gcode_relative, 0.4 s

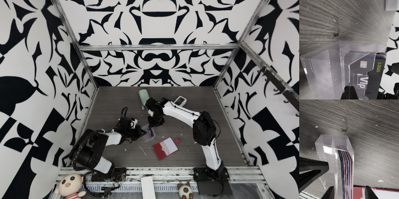R 280 37 95, -7 20 -98, 33 -92 -21, 38. L 253 97 46, 27 -77 -58, 19 -55 81, 0. Camera -122 64 896, 62 0 -78, 0 -100 0

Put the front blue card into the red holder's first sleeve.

T1 G91 G1 X-0.7 Y2.5 Z-10.2 A0.0 B-0.1 C-0.1 S38.1
